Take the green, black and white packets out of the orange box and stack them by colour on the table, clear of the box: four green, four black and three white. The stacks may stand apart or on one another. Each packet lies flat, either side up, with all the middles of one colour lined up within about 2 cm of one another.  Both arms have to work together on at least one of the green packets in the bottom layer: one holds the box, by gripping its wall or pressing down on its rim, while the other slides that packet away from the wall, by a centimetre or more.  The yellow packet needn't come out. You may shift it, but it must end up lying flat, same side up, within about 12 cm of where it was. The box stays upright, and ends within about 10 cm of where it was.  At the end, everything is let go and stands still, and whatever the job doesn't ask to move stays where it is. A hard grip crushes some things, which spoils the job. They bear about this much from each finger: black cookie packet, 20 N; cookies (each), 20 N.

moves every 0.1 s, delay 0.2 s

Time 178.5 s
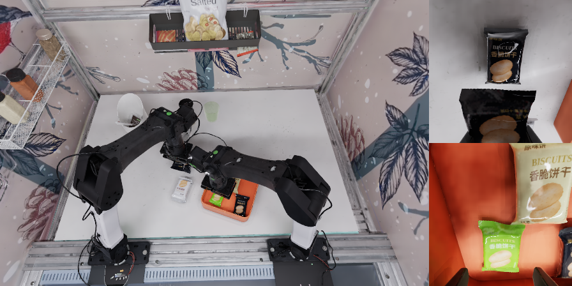C559 R501708320501600502591500459060 L463696347499600500595501468041

R502516502500501500500 L510515530
R502515502 L512524536
R503514502 L508531528
R504513501 L504532522
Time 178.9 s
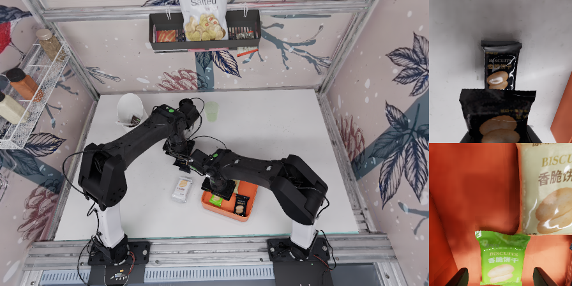C559 R500712320501600502591500459060 L467698353500600501594501467041

R505511501 L502526517
R505508501500501499500 L502522516501499499500
R504507501 L500518511
R504506501 L497516507
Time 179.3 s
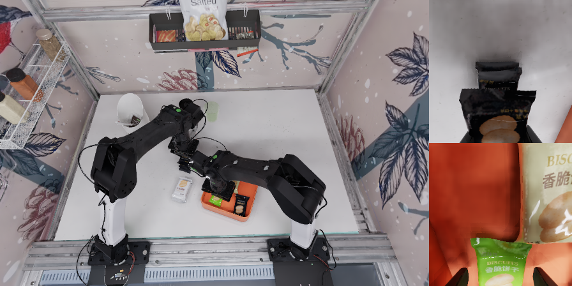C559 R501714320501600502591500459060 L468704356499600501594501467041

R504505501500501500495 L495515505498498501519
R504504501500501500495 L495513505498498501519
R504504501500501500495 L496511506499498501511
R504504501500501500495 L497511506
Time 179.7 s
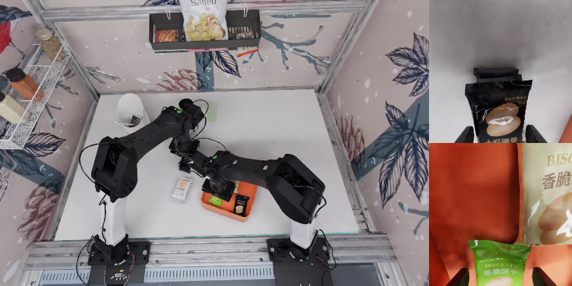C559 R501715320502600502591499459056 L468705357500600501594501467059

R503502501500500500495 L497511506
R501501501500500500495 L497511506
R500500500500500500495 L497510505
R500500500500499500495 L499507505
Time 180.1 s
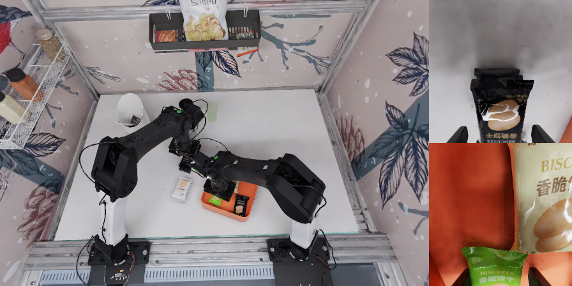C559 R502715320502600502591499458050 L468706357499600501594501467059

R500500500500499500495 L500503503
R500500500500499500495 L502499502
R500500500500500500495 L502498502
R500500499500500500495 L501498501
